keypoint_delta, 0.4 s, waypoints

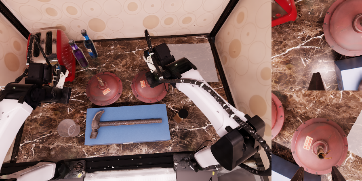R 69 622 325, -21 90 37, 88 1 47, 44. L -316 626 247, 5 93 36, 99 0 -15, 0. Camera 800, -1 92 39, 100 2 0

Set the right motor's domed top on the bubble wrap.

R494558522498500498507500501 L500500500
